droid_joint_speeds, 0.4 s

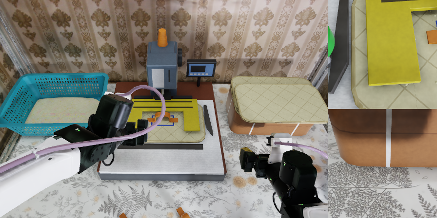R joints 4 88 22 43 5 2, 385 -278 87, 91 1 -41, 2 -100 1, 93. L joints -33 94 68 -19 -20 -18, 413 130 166, 74 -4 -67, -5 -100 0, 89. Camera 8 -4 704, 66 3 -75, 2 -100 -2

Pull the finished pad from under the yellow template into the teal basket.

[0.00, 0.00, 0.00, 0.00, 0.00, 0.00, 0.00, -0.18, 0.40, 0.57, -0.34, -0.07, -0.21, 0.11]
